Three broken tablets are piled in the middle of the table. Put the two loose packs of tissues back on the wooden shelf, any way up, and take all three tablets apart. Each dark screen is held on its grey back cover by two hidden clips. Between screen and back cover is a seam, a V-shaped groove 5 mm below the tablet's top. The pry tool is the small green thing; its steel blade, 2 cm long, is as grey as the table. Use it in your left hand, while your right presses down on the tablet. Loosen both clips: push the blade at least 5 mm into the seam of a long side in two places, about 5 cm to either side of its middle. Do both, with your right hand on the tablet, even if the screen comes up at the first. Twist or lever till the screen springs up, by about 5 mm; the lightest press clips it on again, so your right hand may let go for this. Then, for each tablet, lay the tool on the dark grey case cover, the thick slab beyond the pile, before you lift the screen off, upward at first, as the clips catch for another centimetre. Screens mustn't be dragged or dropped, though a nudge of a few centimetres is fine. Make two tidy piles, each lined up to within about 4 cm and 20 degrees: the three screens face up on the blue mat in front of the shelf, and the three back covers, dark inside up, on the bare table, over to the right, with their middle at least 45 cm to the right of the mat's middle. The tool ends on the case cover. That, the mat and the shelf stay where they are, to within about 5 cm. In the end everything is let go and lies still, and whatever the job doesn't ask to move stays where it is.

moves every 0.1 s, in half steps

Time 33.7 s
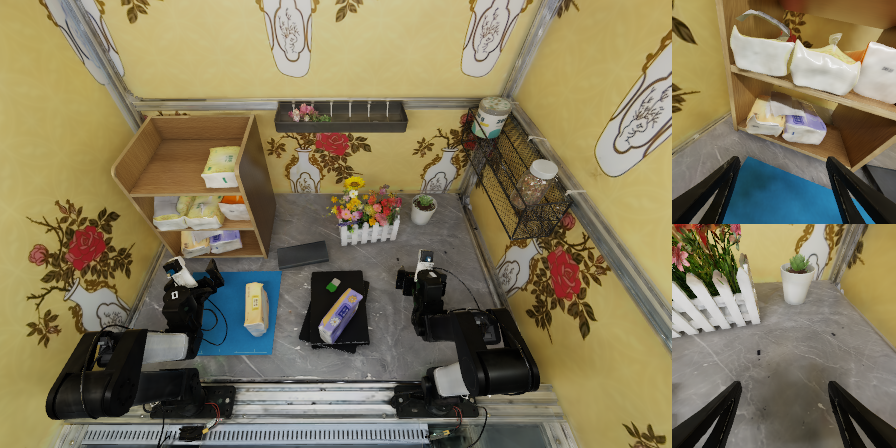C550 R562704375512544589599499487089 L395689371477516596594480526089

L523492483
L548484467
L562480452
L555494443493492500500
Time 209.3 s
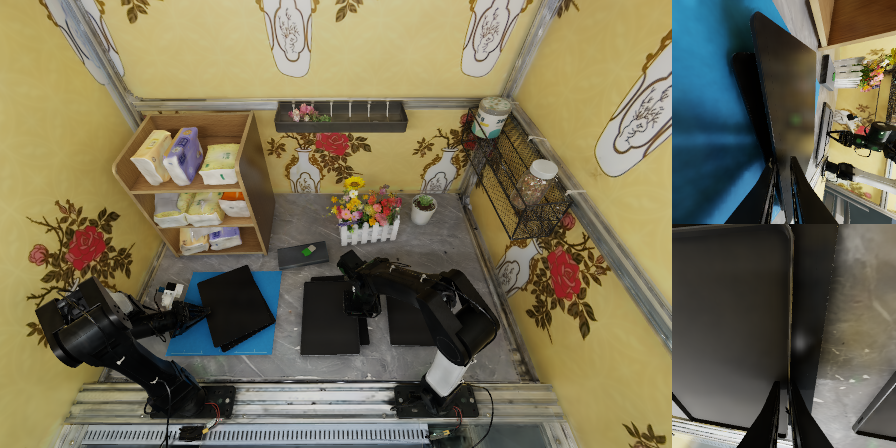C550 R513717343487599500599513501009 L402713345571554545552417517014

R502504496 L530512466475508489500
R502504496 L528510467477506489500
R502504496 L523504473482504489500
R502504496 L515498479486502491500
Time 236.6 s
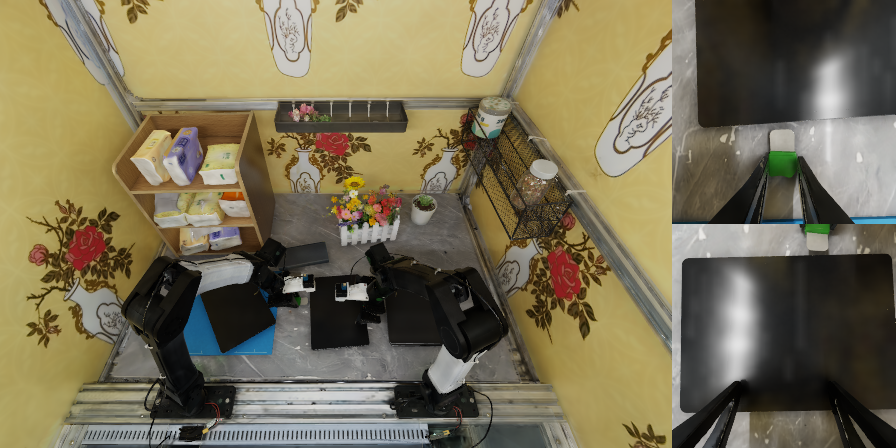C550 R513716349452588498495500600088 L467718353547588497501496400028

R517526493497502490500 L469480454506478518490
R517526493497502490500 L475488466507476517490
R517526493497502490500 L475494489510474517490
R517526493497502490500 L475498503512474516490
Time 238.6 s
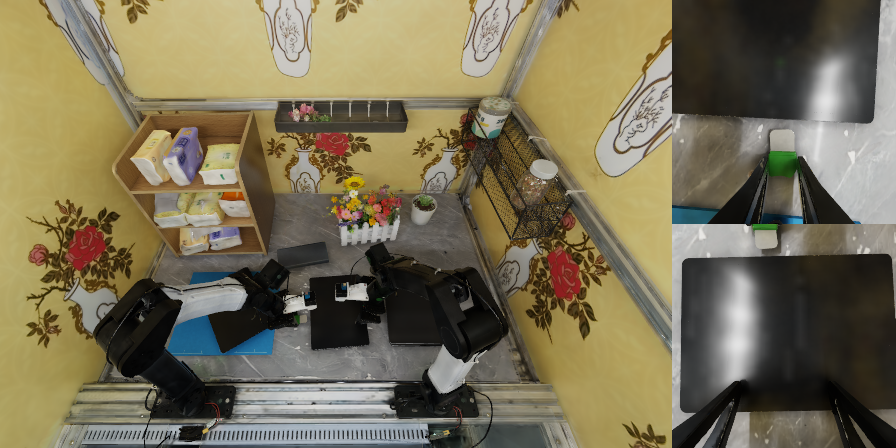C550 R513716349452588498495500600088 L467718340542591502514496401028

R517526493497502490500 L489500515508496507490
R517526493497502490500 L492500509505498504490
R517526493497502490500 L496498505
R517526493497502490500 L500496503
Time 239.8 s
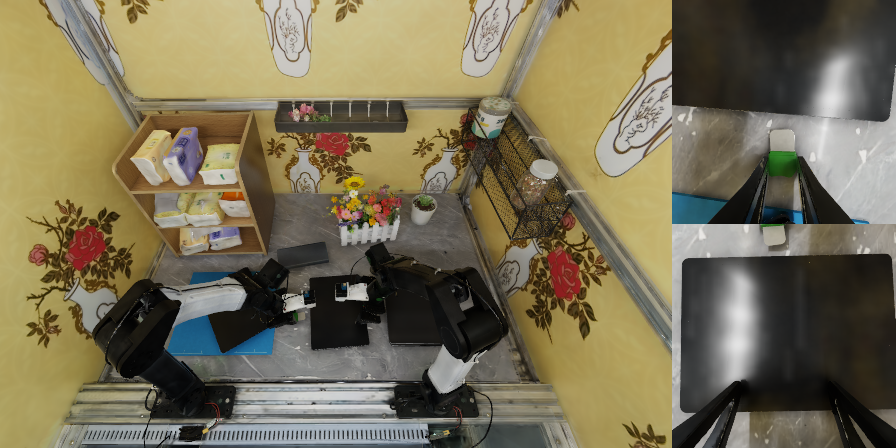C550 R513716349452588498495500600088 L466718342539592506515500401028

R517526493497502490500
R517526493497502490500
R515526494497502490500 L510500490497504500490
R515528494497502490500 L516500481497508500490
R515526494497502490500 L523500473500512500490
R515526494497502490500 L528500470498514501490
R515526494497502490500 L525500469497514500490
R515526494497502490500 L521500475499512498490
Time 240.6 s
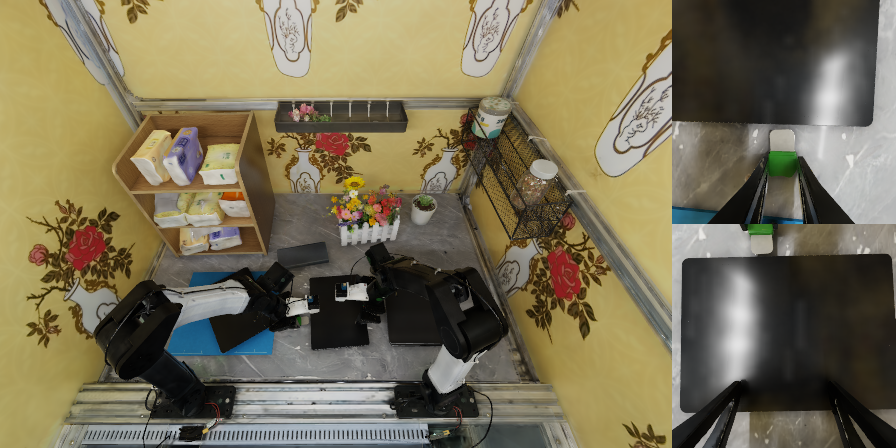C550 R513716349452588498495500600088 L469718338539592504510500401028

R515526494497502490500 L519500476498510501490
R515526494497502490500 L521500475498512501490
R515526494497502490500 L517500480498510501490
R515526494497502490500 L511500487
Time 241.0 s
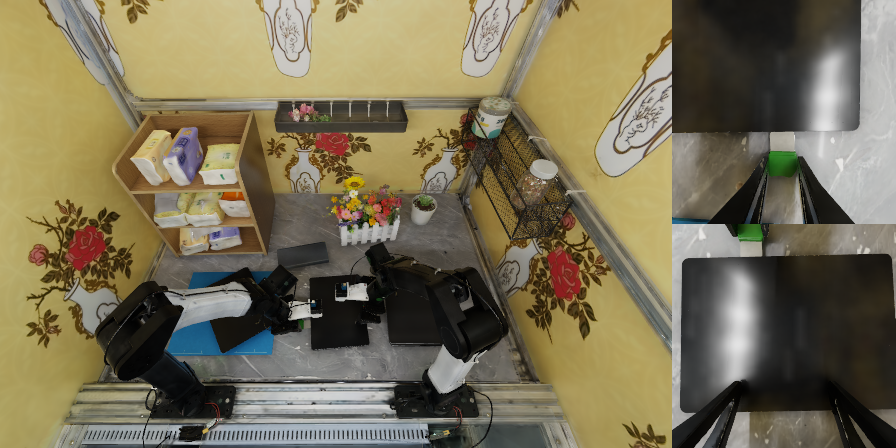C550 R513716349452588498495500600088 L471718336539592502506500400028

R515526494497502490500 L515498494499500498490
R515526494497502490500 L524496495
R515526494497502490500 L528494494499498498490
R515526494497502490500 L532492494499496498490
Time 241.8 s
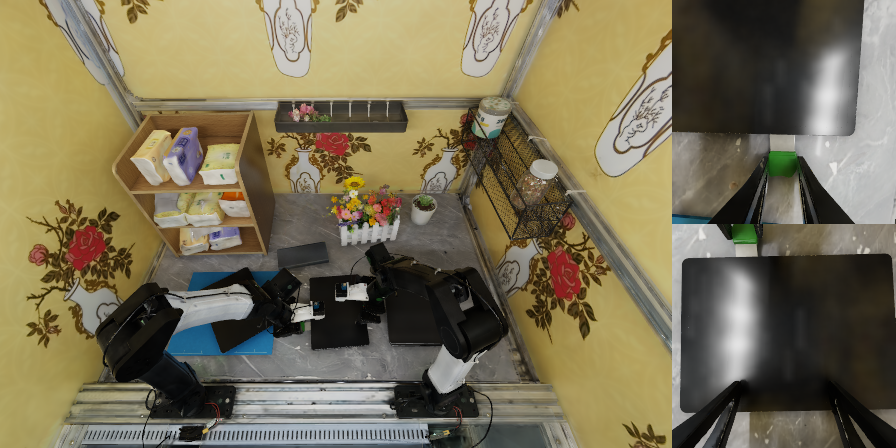C550 R513716349452588498495500600088 L472718334536593504510500401028

R515526494497502490500 L528492477500504493490
R515526494497502490500 L529494479498504491490
R514526492497502490500 L529494479497506490490
R515526494497502490500 L525496484497508490490
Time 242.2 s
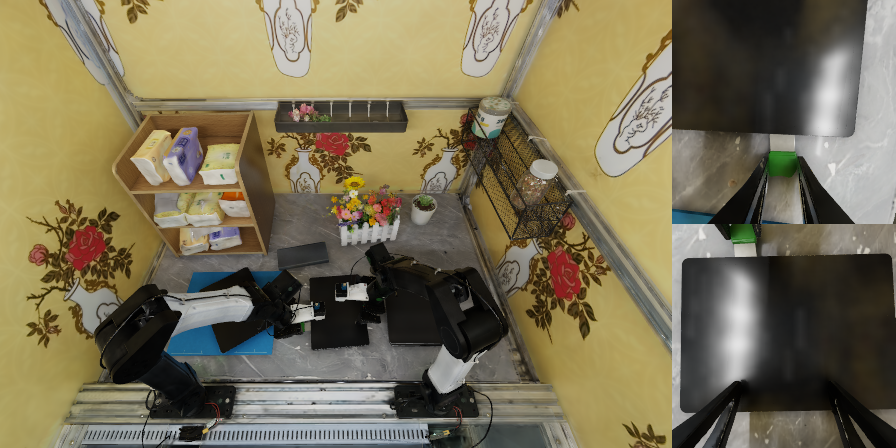C550 R513716349452588498495500600088 L472718334535593505512501401028

R515526494497502490500 L522498489497508490490
R515526494497502490500 L520500493496508491490
R515526494497502490500 L520500493496508491490
R515526494497502490500 L520500493496508491490
R515526494497502490500 L521500492496508491490
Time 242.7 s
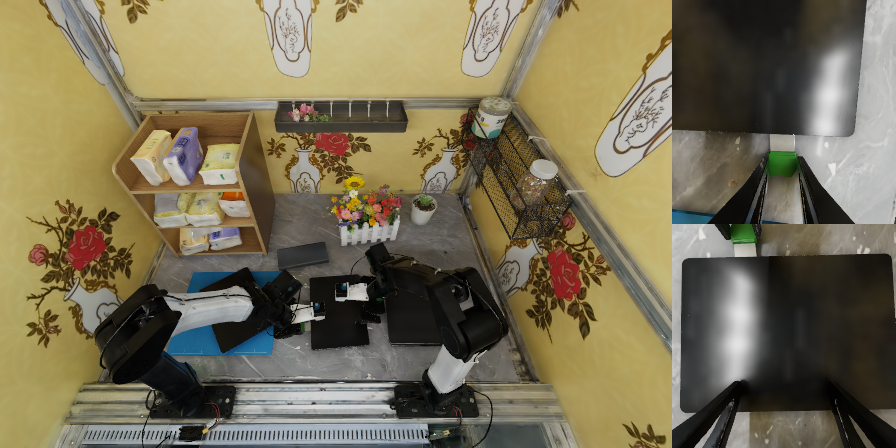C550 R513716349452588498495500600088 L472718334535593505511501401028

R515526494497502490500 L520500490496508491490
R515526494497502490500 L520500490496508491490
R515526494497502490500 L520500490496506491490
R515526494497502490500 L520500493496504491490
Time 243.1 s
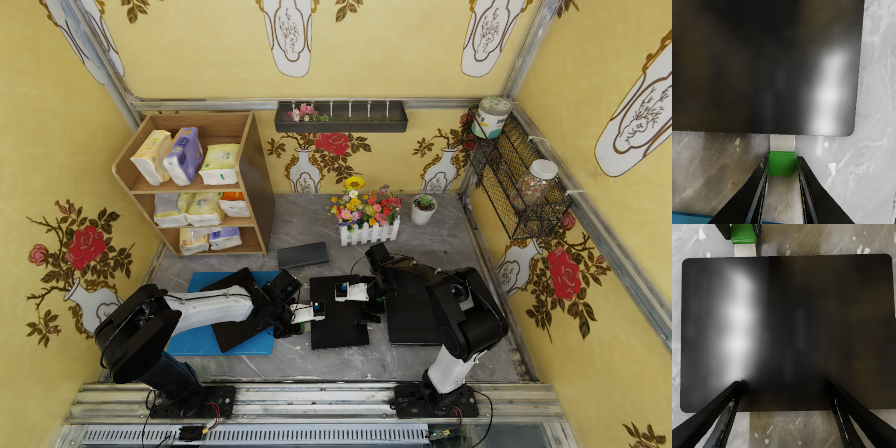C550 R513716349452588498495500600088 L472718334536593504511501401028

R515526494497502490500 L518500494497504492490
R515526494497502490500 L518500494497504492490
R515526494497502490500 L518500494498504494490
R515526494497502490500 L518500494498504494490
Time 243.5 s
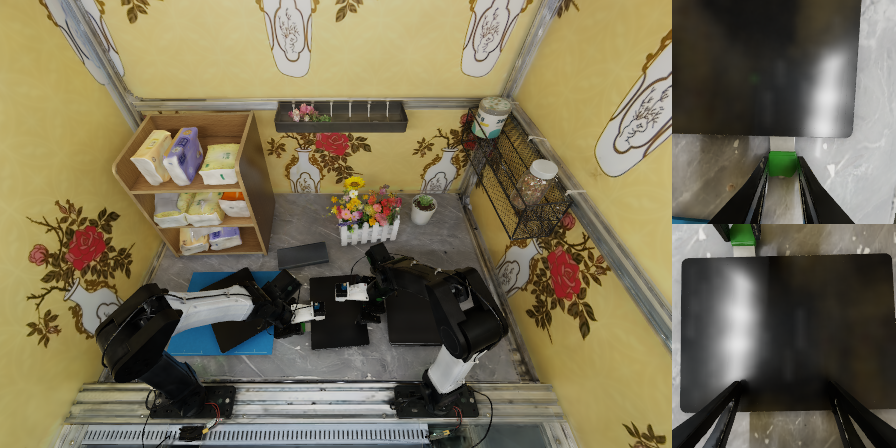C550 R513716349452588498495500600088 L473719334538593503510499401028

R515528494497502490500 L514498495499504496490
R515526494497502490500 L509498496
R514528492497502490500 L505498496
R514526492497502490500 L505498496
R514526492497502490500 L505498496
R514528492497502490500 L505498496
R515526494497502490500 L505498496
R514526492497502490500 L503498498
R514526492497502490500 L504498499
R514528492497500490500 L504498499
R514526492497502490500 L504498499
R514526492497502490500 L504498499
R514528492497502490500 L504498499
R514528492497502490500 L504498499
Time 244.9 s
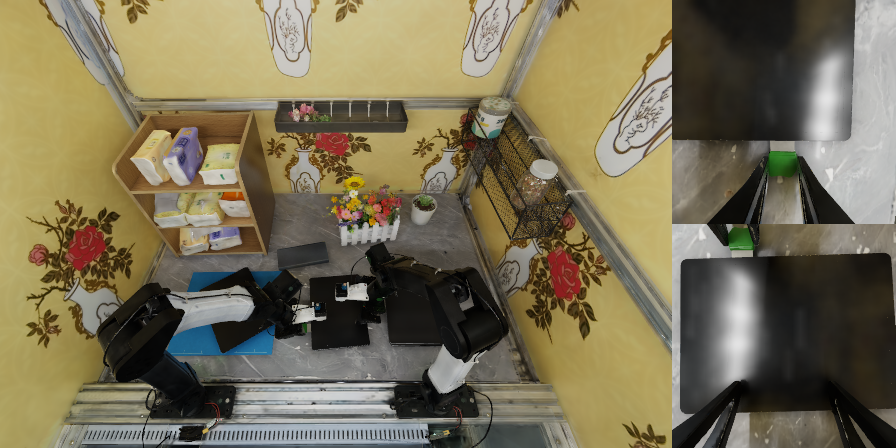C550 R513716349452588498495500600088 L473719333539592503509499400028

R514528492497500490500 L504498499
R514526492497502490500
R514526492497502490500
R514526492497502490500 L503498500514500499490
R514528492497502490500 L501496502530500500490
R514528492497500490500 L500496503541500502490
R514528492497500490500 L495494506550498503490
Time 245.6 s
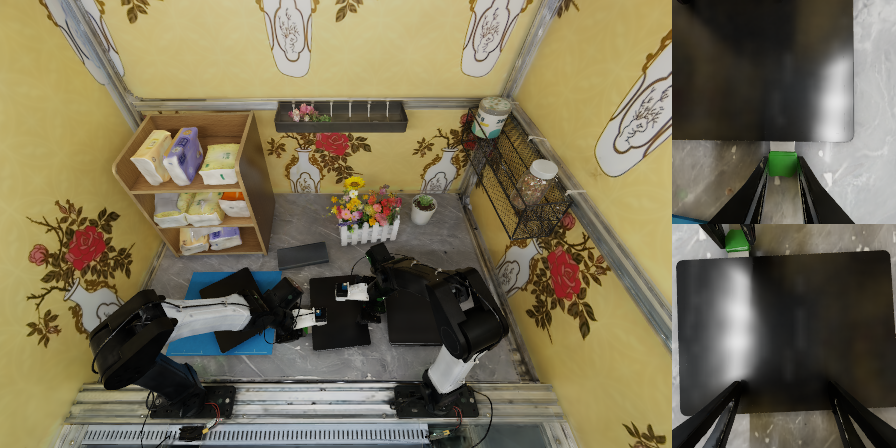C550 R513716349452588498495500600088 L474718332539591513508511401028

R512528493499500488500 L493494510551498505490
R512528493499500488500 L492494513554498505490
R512528493499500488500 L492494516552496507490
R512528493499500488500 L490494517555496507490
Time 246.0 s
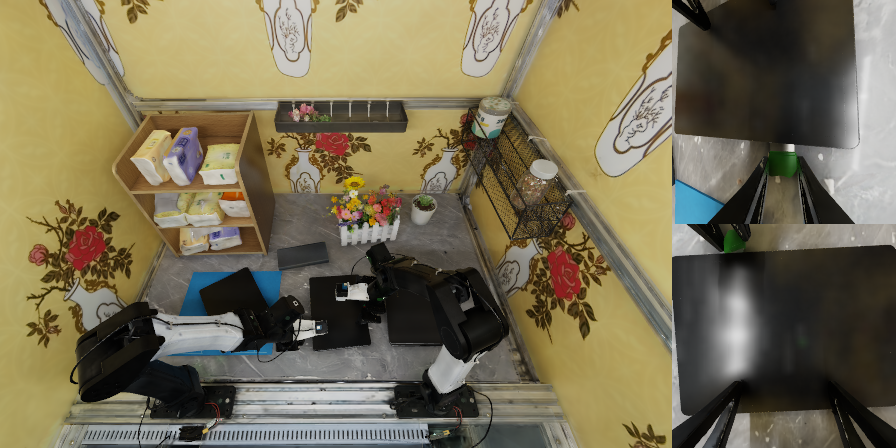C550 R513716349452588498495500600088 L475718332538586534506535406028

R512528493499500488500 L489496518539494506490
R512530493499500488500 L487496519525494504490
R512530493498500487500 L484496519515494504490
R512530493499500488500 L481496519512494503490
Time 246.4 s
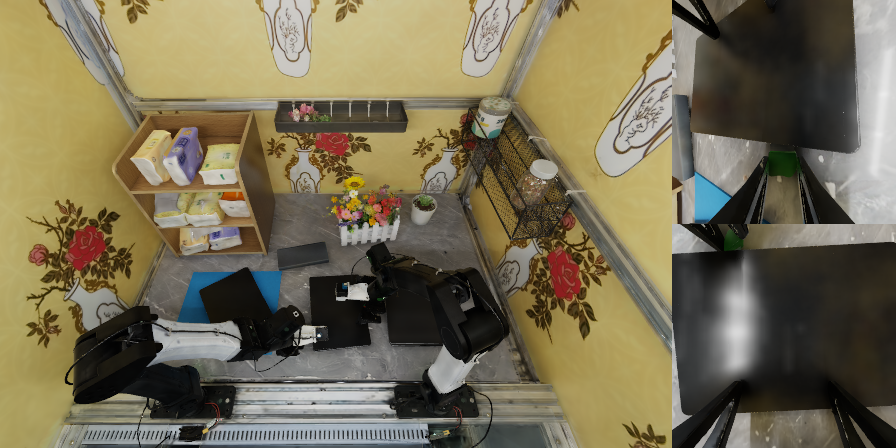C550 R513716349452588498495500600088 L475718332538582542505543410029

R509514496499500488500 L483496517512494503490
R508500497499500488500 L483496517511494505490
R506496498498500487500 L481496519511492505490
R503486498499500488500 L481498519502492503490
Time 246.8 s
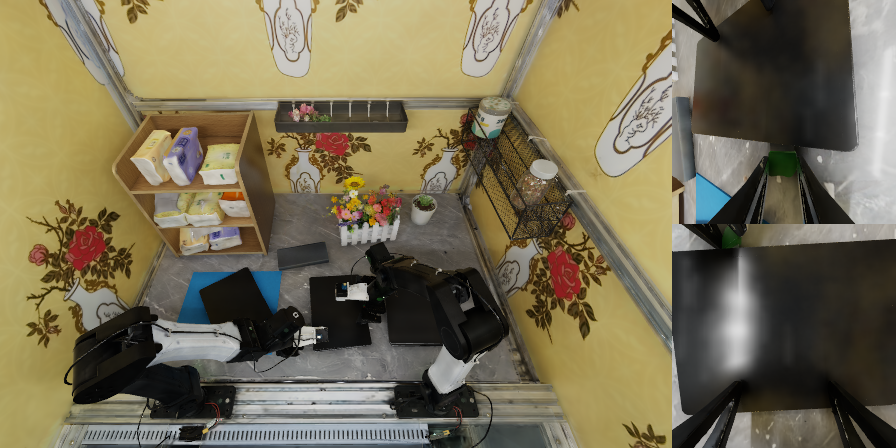C550 R513716349454589498495500600088 L475718331539582542504544410029

R501480502498500491500 L481498521495490504490
R498474501 L479498523491490504490
R495470504 L478498521488490504490
R489462505 L475498523489488505490
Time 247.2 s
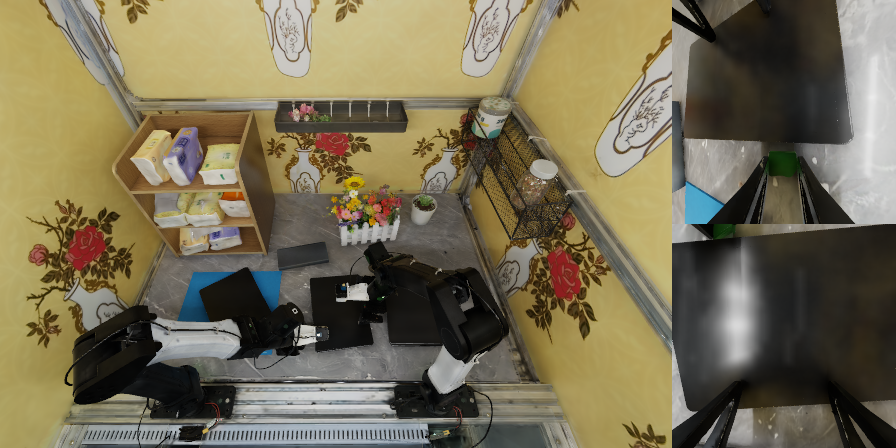C550 R515716348459591497495501600088 L476717330542583535503538407029

R485462506 L473500525494488509490
R485466506502500506500 L473502527484488509490
R485468506502500506500 L473502527473488510490
R485470506502502506500 L471504528464488509490
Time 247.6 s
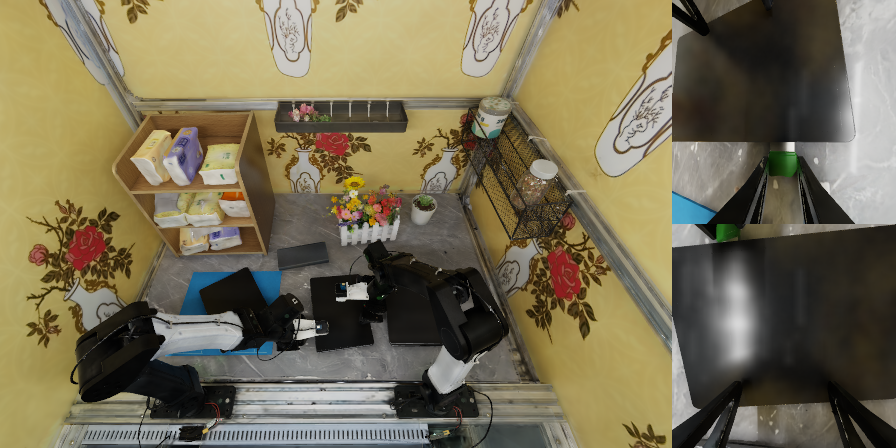C550 R515715348460592496495502600088 L476717331543586526504526404029

R485468506503502508500 L471504521460490510490
R484468509503502508500 L468508514455492510490
R486470508503500508500 L466510508453494510490
R488476507503500508500 L465510506465494510490
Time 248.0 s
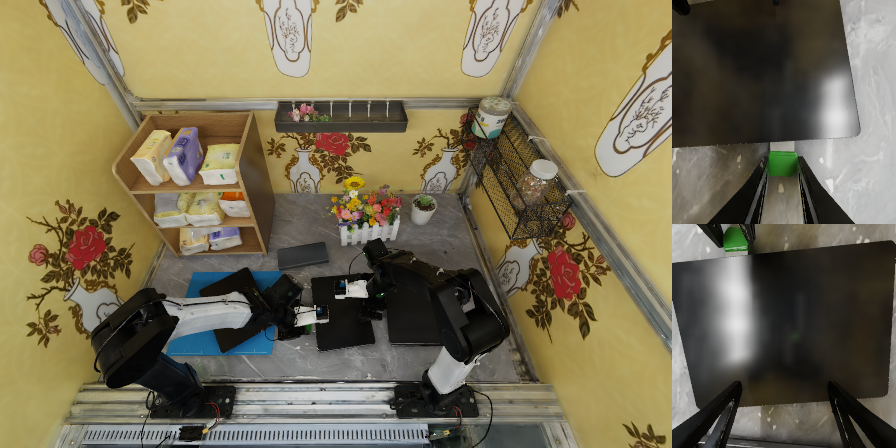C550 R514713349459591497495501600088 L477717334545589507505505400028

R490486500 L464508502479494513490
R494494495 L464508499491494514490
R496498495 L464510504495492516490
L464510509497492517490
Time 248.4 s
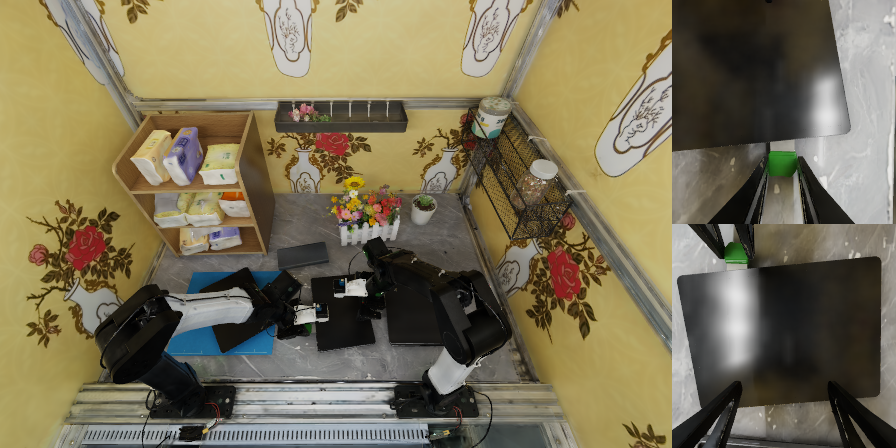C550 R513711349457590497495501600088 L477717332546589501504499400028

L464510512499490516490
L465510510499490516490
L469510508501492514490
L476508505501494512490
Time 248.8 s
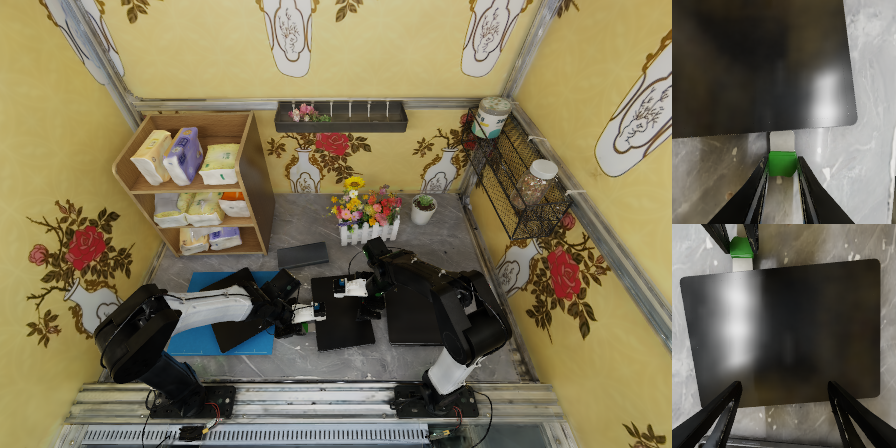C550 R513711349457590497495501600088 L474718333542591501507498400028

L486504505500496507490
L494502505
hold
hold
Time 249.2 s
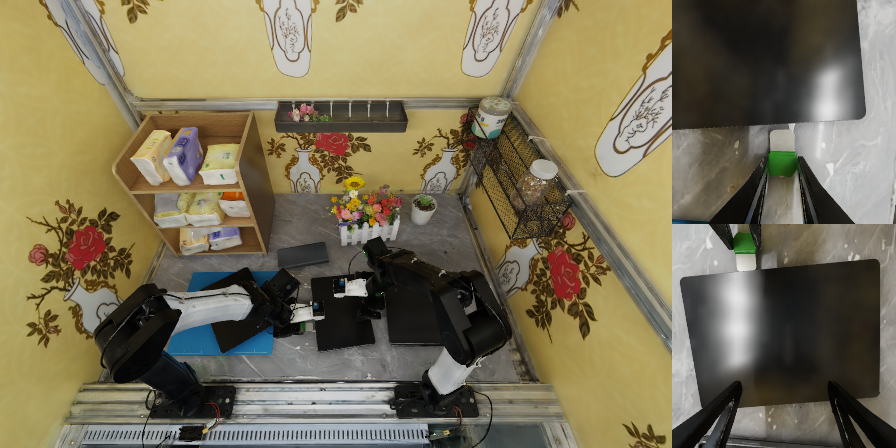C550 R513711349457590497495501600088 L472718334539592502508499400028

hold
hold
L485500496
L471500494
L456494495
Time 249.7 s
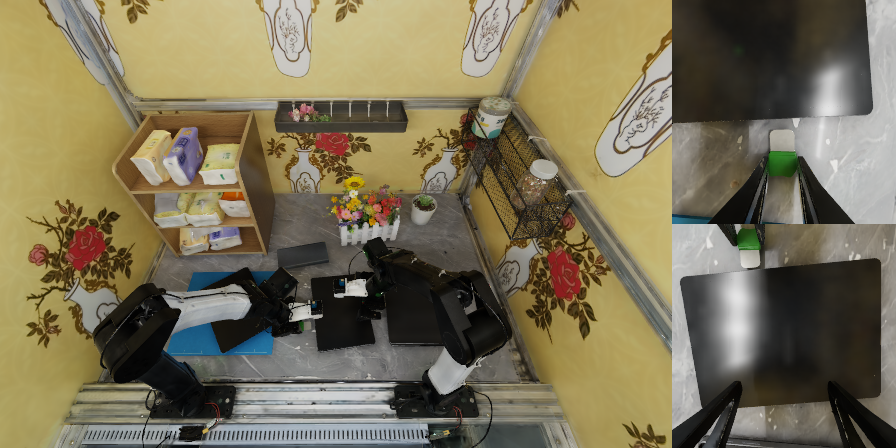C550 R513711349457590497495501600088 L470718335539592503510499400028

L451486491
L463452507500506497490
L473428520499508496490
L488426541498500497490
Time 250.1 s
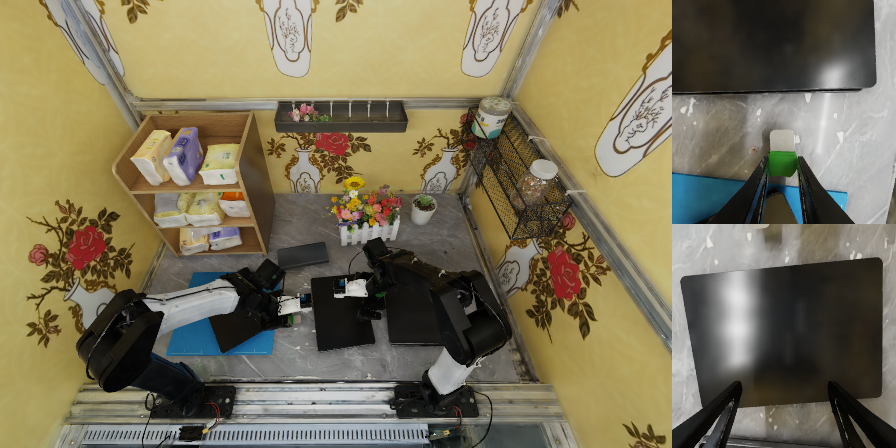C550 R513711349457590497495501600088 L464712339538592505512501401028

L501434556498494494490
L504458546495492496490
L504488546490486500490
L509506553488480501490
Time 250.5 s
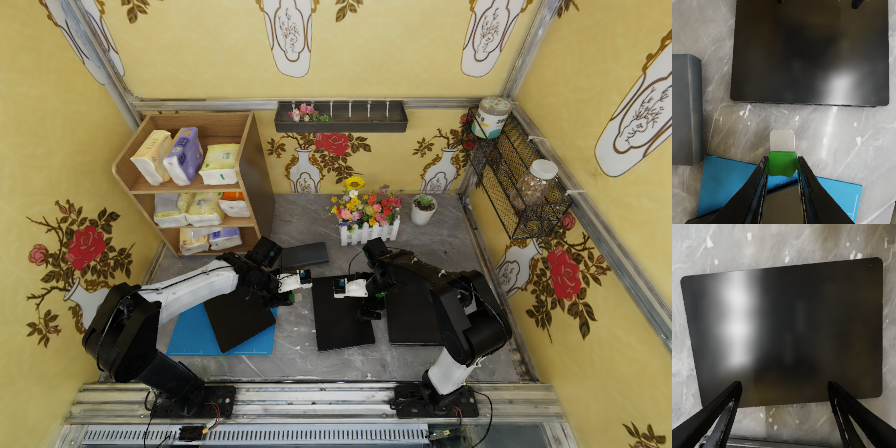C550 R513711349457590497495501600088 L465704351539592510518503402028

L514508567492474499490
L512504553495476496490
L511500559498474497490
L514498569499470498490
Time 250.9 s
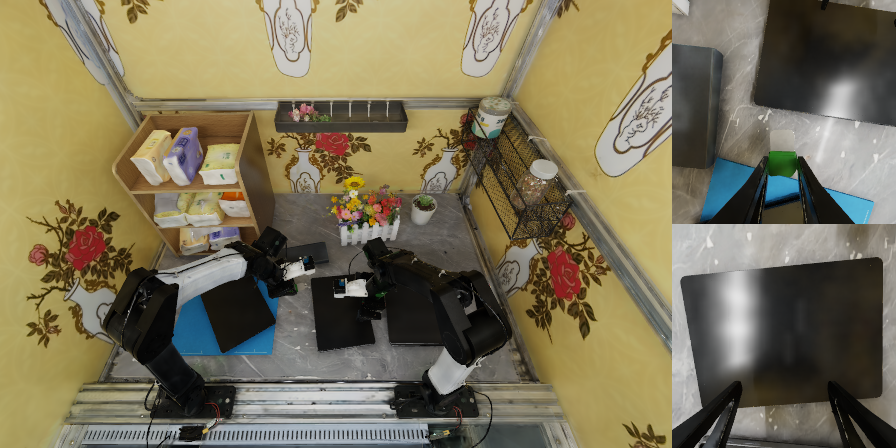C550 R513711349457590497495501600088 L466705361538592511530499405028

L518500589499466498490
L511502569500472500490
L508504566500472500490
L509504570498470501490
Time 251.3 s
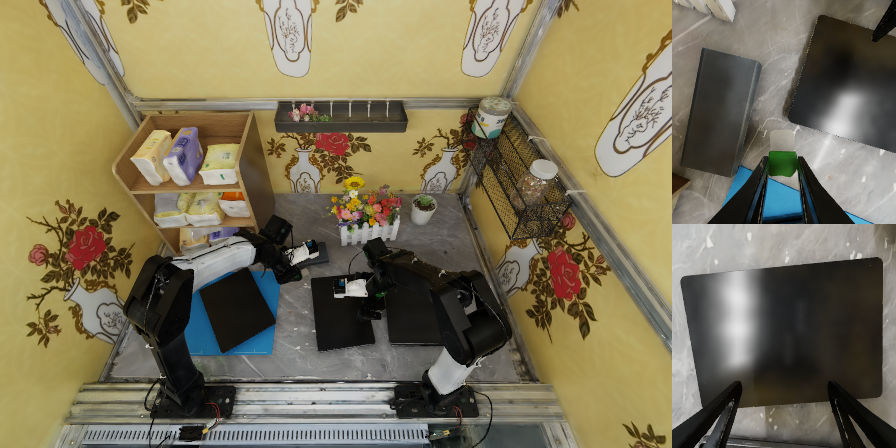C550 R513711349457590497495501600088 L468705371536592516541500409028

L514502587499466498490
L508504568497472500490
L504506564496470501490
L506508562497470502490
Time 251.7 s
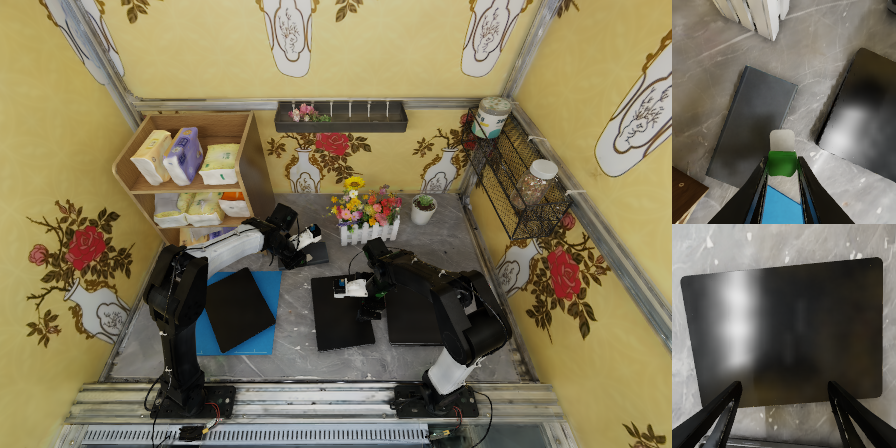C550 R513711349457590497495501600088 L471705385534591522555500416028

L507508567498470501490
L504510559497472502490
L498510538496480501490
L498514528496482501490
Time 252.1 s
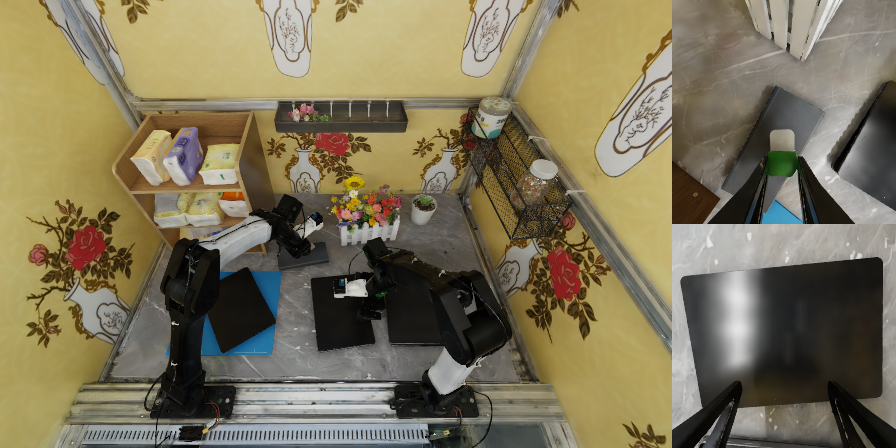C550 R513711349457590497495501600088 L473705395531591526563500423028

L497522520496486501490
L500524520497488502490
L500524520497488502490
L501518514498490501490
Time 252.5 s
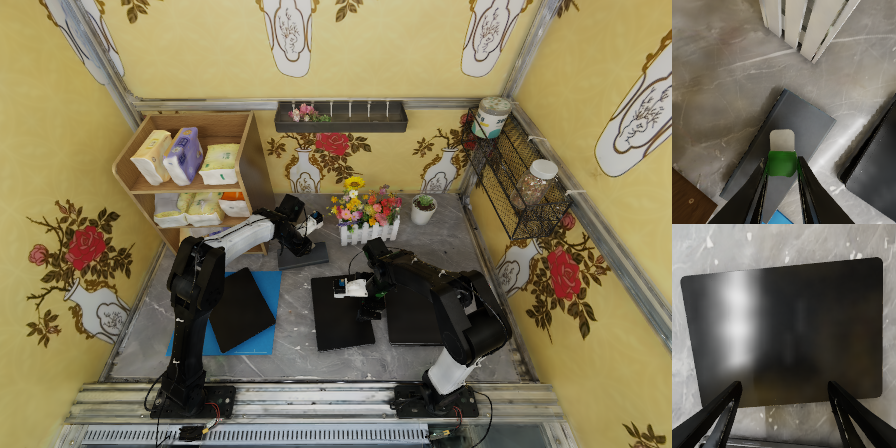C550 R513711349457590497495501600088 L473708397529592526568499426028

L500516510500494500490
L499518506
L499524506
L499530506
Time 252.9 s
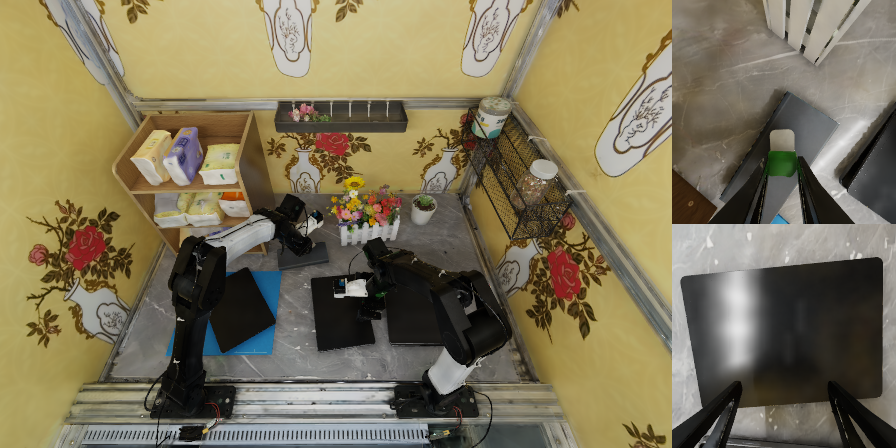C550 R513711349457590497495501600088 L473708398529592527568500427028

L497530502
L497528500
L497524500
L497520500498496501525
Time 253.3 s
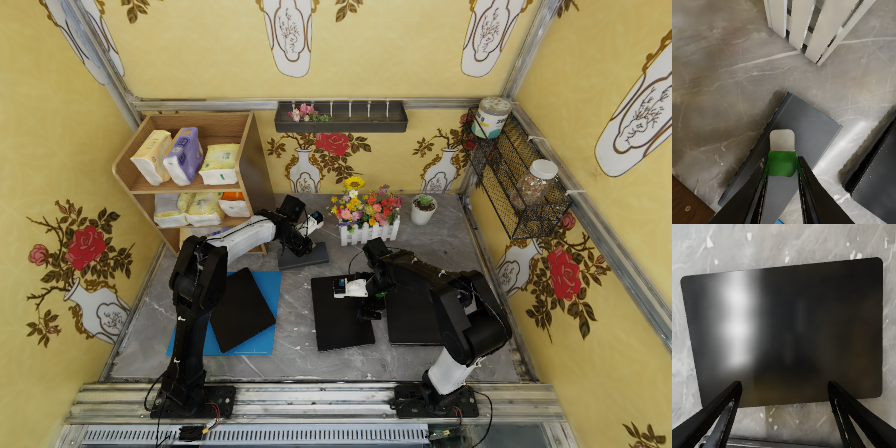C550 R513711349457590497495501600088 L473710399529592527568500427028

L496520498498496501525
L496520498498498501521
L498520497
L499512498
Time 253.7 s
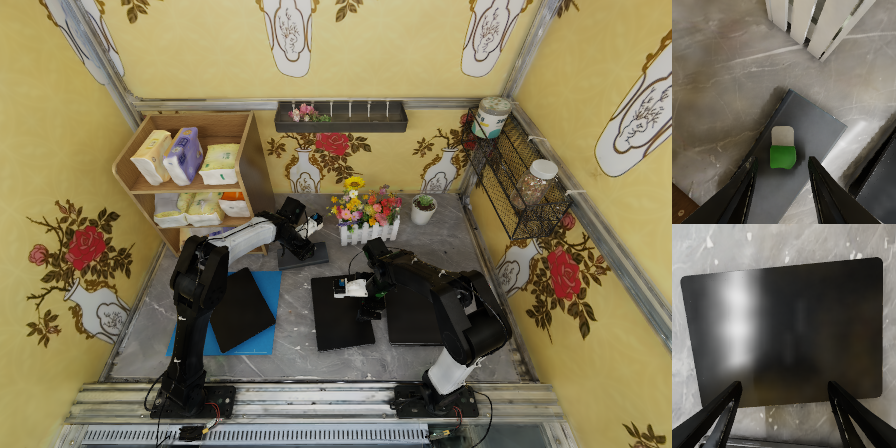C550 R513711349457590497495501600088 L473712398529592527569499428052

L500504500
hold
hold
hold
hold
